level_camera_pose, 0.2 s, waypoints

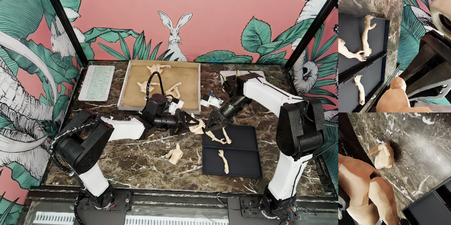R 149 705 373, -64 68 -35, 60 73 32, 10. L 94 697 386, 95 32 5, 31 -95 8, 30. Camera 831, -1 84 54, 100 1 0
R537676343436568465560573532010 L524674347595532505531405508030

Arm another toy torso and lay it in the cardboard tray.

R537676343436568465560573532028 L524674347595531505531405508000
